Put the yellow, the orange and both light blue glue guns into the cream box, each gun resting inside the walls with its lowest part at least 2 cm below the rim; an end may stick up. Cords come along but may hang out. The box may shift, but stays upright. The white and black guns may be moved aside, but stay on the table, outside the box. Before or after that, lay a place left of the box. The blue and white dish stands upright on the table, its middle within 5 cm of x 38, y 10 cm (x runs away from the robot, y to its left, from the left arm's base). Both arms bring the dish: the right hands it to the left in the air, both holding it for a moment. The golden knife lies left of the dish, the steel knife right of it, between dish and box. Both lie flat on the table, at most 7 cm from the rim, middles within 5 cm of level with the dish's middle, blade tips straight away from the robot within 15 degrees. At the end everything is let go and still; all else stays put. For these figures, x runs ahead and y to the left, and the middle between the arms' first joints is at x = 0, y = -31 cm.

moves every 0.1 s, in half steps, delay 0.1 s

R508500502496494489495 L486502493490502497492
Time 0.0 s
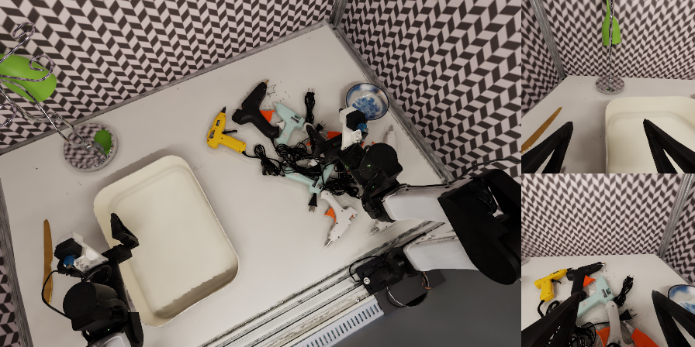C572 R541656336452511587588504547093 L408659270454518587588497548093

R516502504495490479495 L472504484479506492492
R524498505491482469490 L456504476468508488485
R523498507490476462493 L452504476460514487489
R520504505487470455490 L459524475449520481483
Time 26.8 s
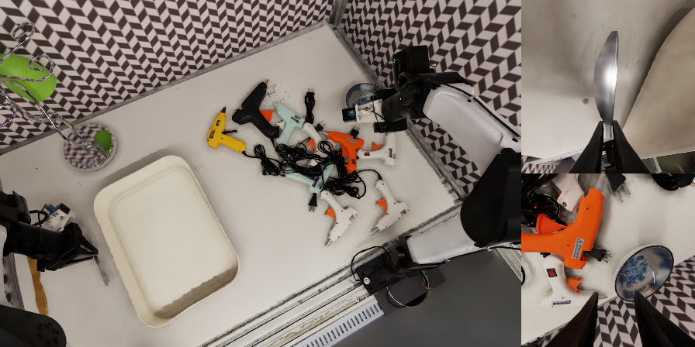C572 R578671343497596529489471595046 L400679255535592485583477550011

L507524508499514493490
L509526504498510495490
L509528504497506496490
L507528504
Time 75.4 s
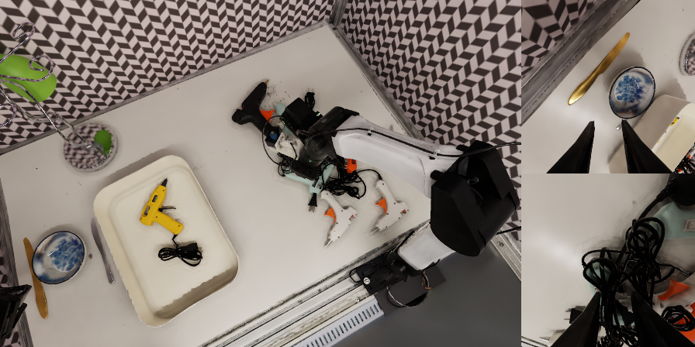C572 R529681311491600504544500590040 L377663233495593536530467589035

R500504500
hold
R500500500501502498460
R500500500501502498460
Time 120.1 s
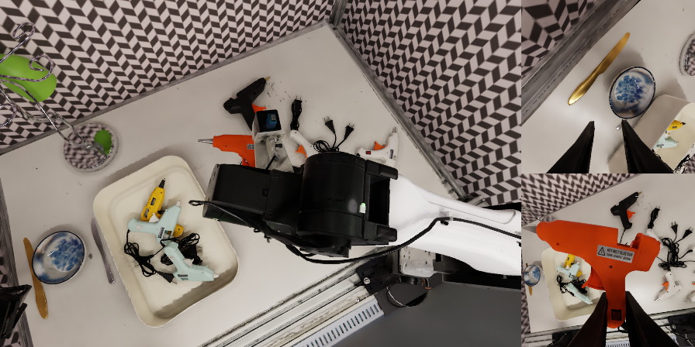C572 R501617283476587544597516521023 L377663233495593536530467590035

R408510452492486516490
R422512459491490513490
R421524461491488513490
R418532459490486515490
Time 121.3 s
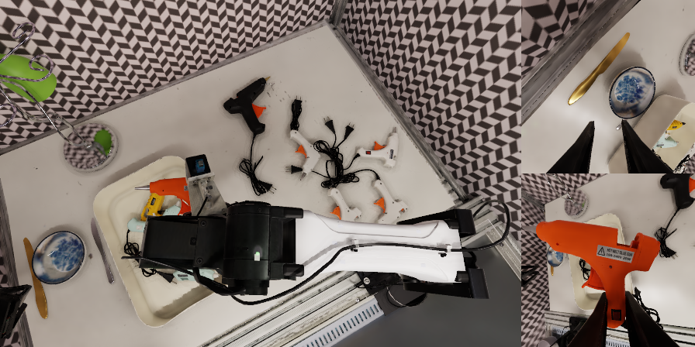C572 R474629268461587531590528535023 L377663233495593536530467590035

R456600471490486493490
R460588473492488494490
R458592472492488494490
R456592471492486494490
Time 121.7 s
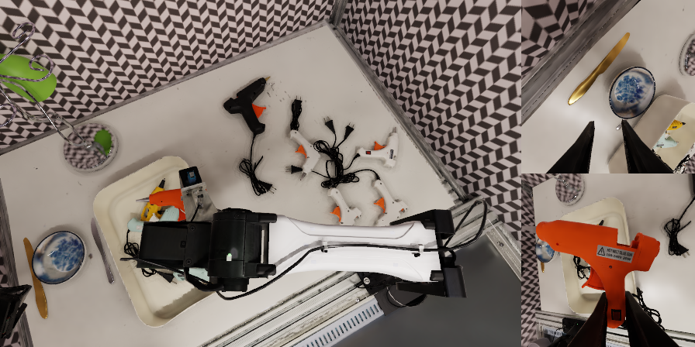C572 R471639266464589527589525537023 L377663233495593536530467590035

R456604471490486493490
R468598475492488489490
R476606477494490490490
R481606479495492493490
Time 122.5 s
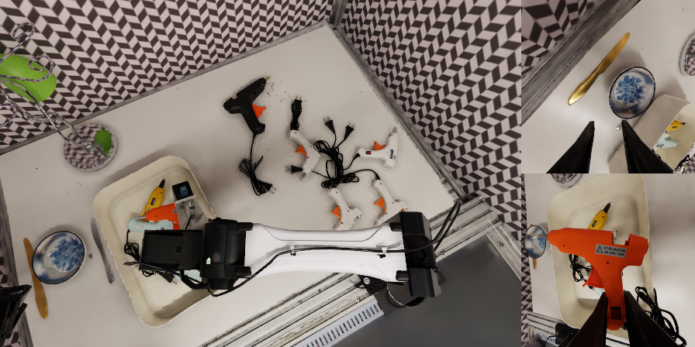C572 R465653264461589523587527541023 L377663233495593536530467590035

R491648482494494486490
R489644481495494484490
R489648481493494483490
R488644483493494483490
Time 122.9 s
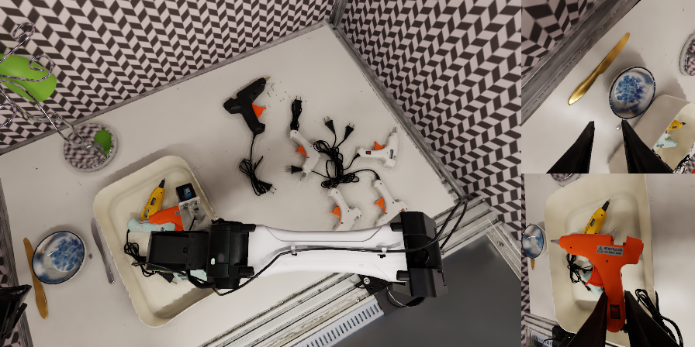C572 R466656264460588524587528542024 L377663233495593536530467590035

R489640481493494483490
R490642479490492484490
R491640478490492484490
R492644476489492481490
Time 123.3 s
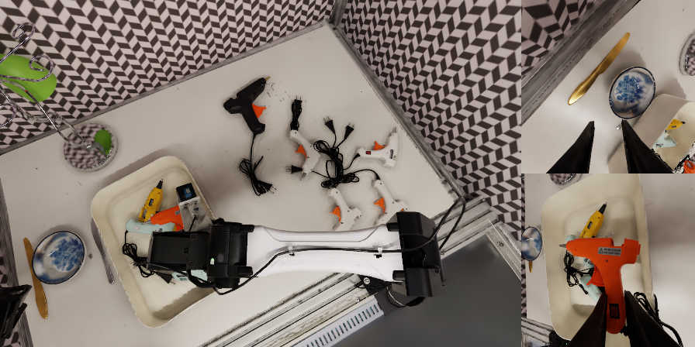C572 R465658265459587527587527542024 L377663233495593536530467590035

R494642472487492480490
R496638469487492482490
R497642465485492481490
R500640464485492481490
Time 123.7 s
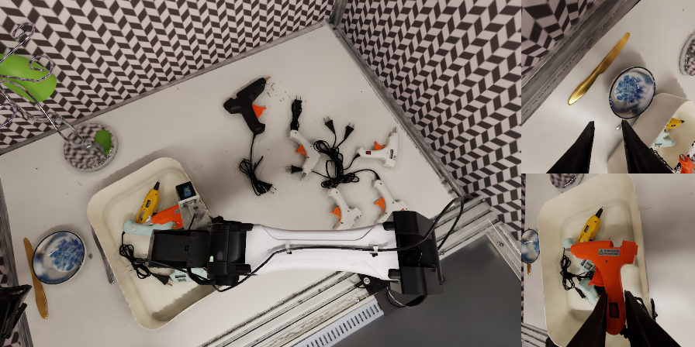C572 R464659267459587529586527542024 L377663233495593536530467590035

R502638461484492479490
R503636459482492478490
R505636458482492478490
R505640458482492478490
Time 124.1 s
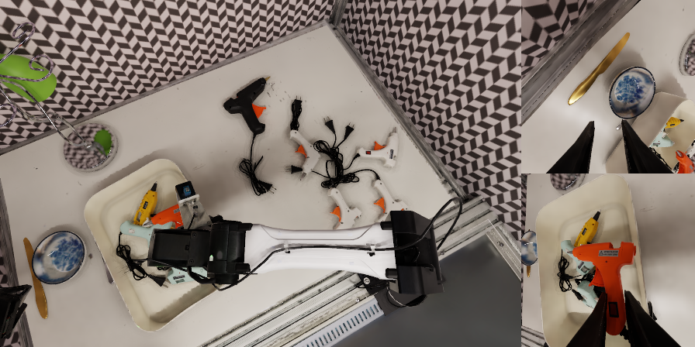C572 R463660268458586530586528542024 L377663233495593536530467590035

R506638456482492478490
R506638456482492478490
R509636455480492477490
R509636455480492477490
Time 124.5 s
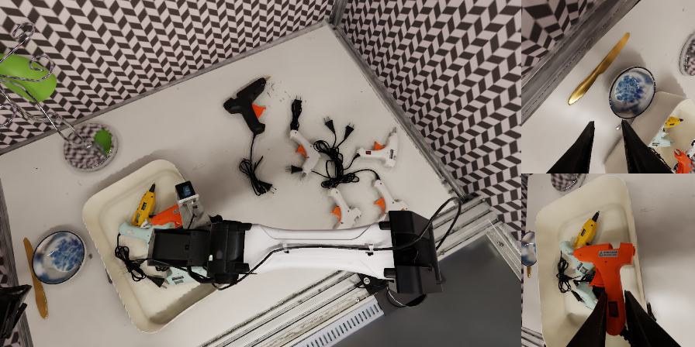C572 R463660268458586530586528542024 L377663233495593536530467590035

R509636455481492475490
R511636456481492475490
R509636455481492475490
R510634453481492475490
R510634453481492475490
R510634453480492477490
R511634456480492477490
R510634453480492477490
R510634453480492477490
R500500500500500500490
hold
R499504497
R501508494
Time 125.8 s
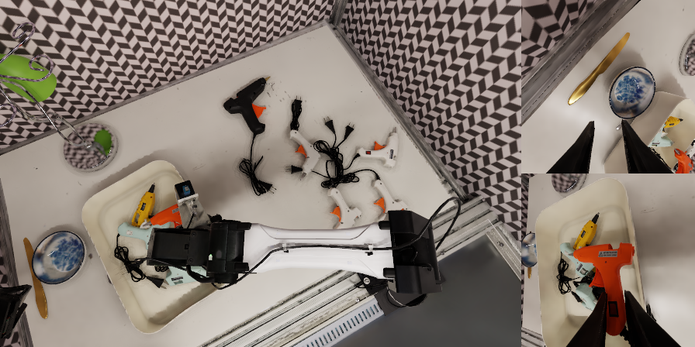C572 R463660268457585530586528542024 L377663233495593536530467590035

R502510492
R502510492
R503510490
R500482491494498499523
R499454493493498501523
R496422494491500504521
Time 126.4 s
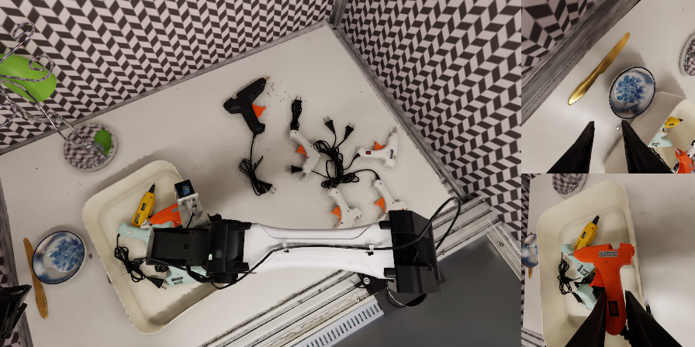C572 R462658268457585530586529542035 L377663233495593536530467590035

R496404498493500505500
R502400501491502504500
R506402501490502502500
R502416501489502499500
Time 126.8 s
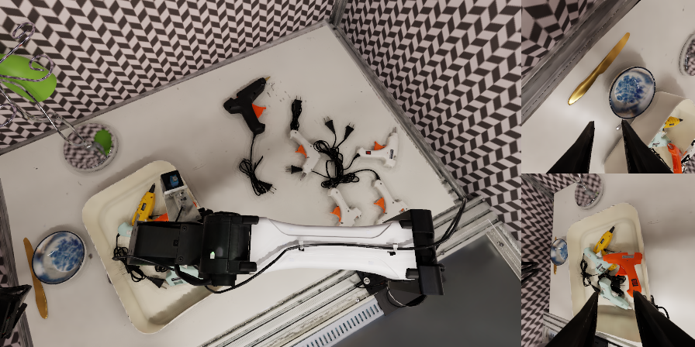C572 R459640267450583527583536542046 L377663233495593536530467590035

R495430502491504496500
R479476505488504496500
R475516505487504498500
R478538504487502500500
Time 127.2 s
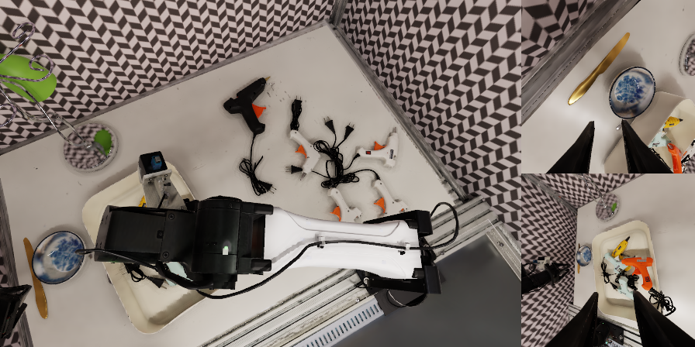C572 R456622266443579524579545540046 L377663233495593536530467590035

R475534505490502502500
R467524504492502507500
R462514504495502511500
R462518505495502511500
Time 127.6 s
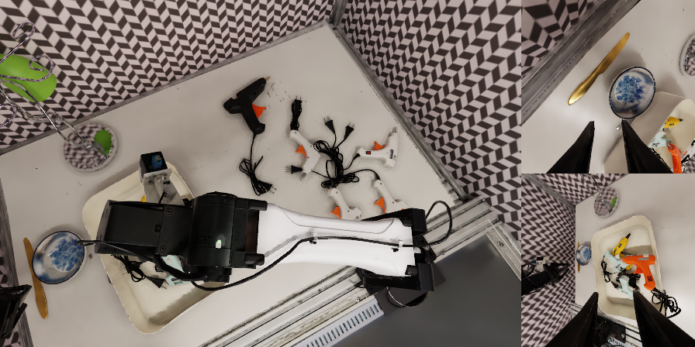C572 R454624266443579521579547538046 L377663233495593536530467590035

R462522508496502509500
R462526508494502508500
R462522508496502509500
R465526507495502506500
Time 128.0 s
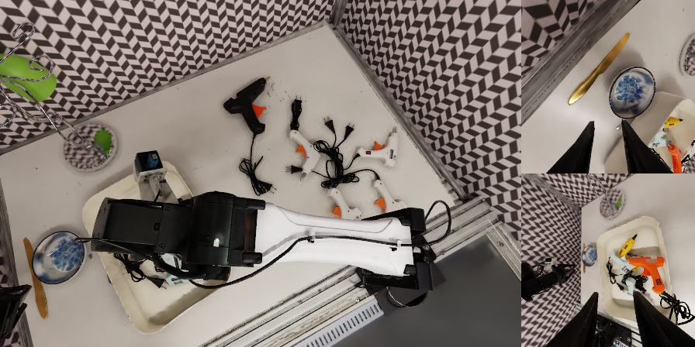C572 R451623266438576519577552537046 L377663233495593536530467590035

R472528506
R477530506
R480528508
R480528508
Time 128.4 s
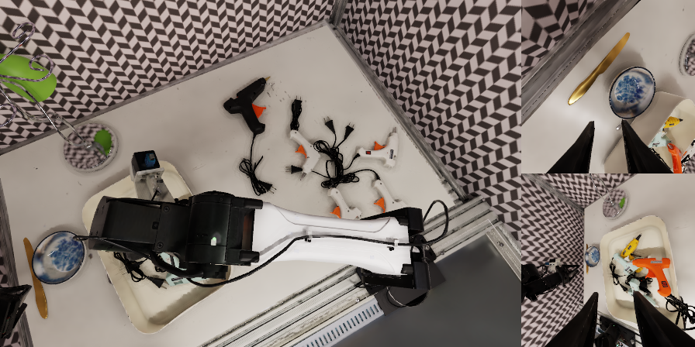C572 R449623266437575519575554537046 L377663233495593536530467590035

R482528509
R486526506
R492516503
R496504500
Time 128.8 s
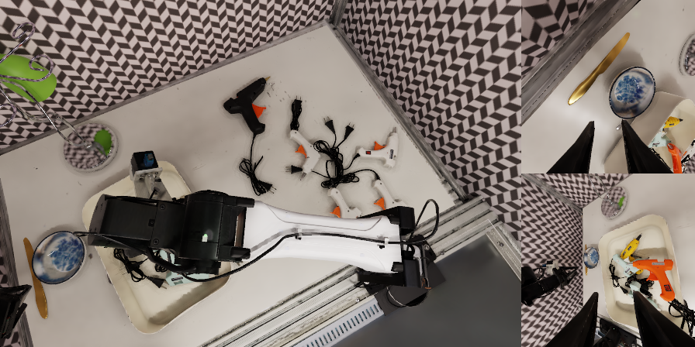C572 R448627267437576518576554536046 L377663233495593536530467590035

hold
hold
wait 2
R511516501502492492500
R521536502503484481500
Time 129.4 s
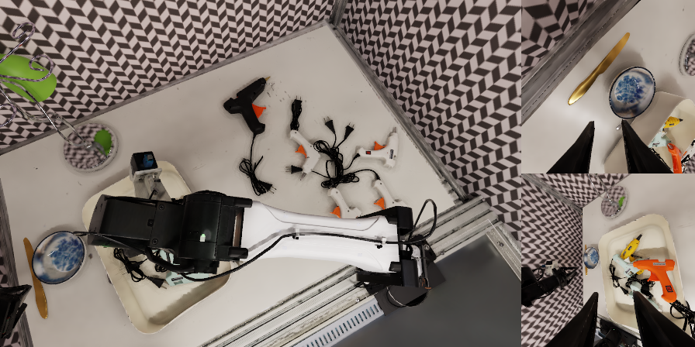C572 R447627267437576518576555536046 L377663233495593536530467590035

R534560504503474468500
R547576505504468460500
R552590504504462453500
R556588499504462453500
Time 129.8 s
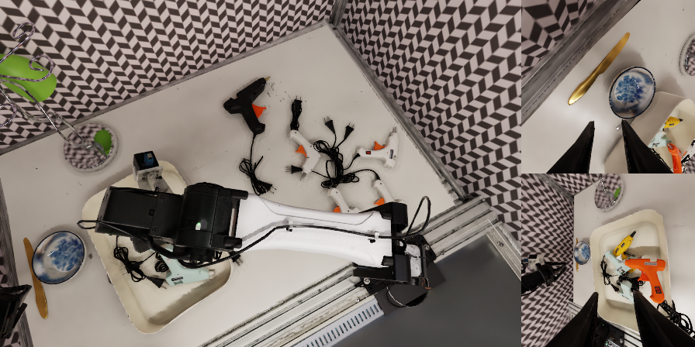C572 R450634269444582513578546543046 L377663233495593536530467590035

R547566495504468462500
R544554493502470465500
R541544494502472470500
R539540497501476471500
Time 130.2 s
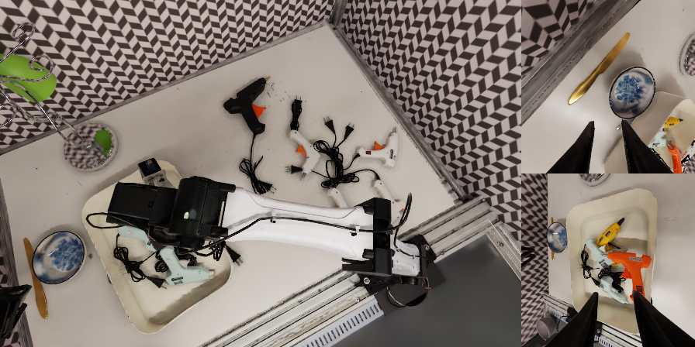C572 R455645269458591507578532554046 L377663233495593536530467590035

R538534499502478474500
R532526498502482479500
R529518496502484483500
R526514497501486485500
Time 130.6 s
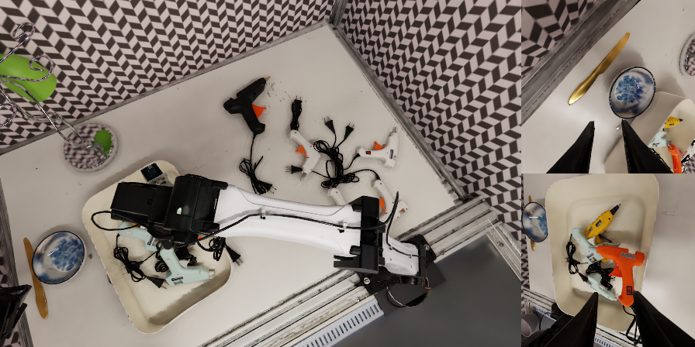C572 R458651270467594505576523561046 L377663233495593536530467590035

R525514499501486485500
R525518499500486482500
R525518499500488482500
R523512498500490487500
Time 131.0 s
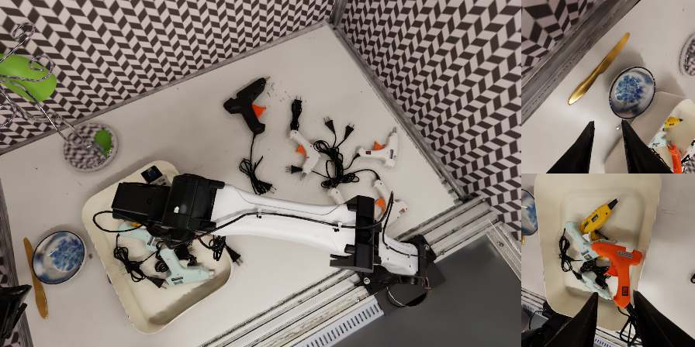C572 R460653270472596504574519565046 L377663233495593536530467590035

R523506498501492489500
R521500497500494491500
R520500496499496493500
R520500496499496493500
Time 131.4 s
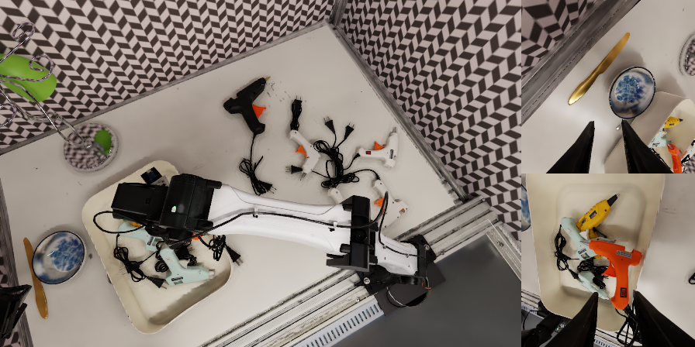C572 R460654270473596504573517566046 L377663233495593536530467590035

R519500498499496493500
R519500498499496493500
R514498498
R508496497
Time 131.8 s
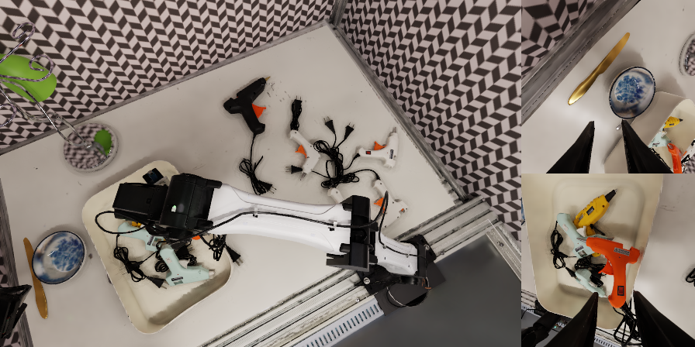C572 R462655270476597504572515567046 L377663233495593536530467590035

R504496497
R500494500
R498494499
R497494501
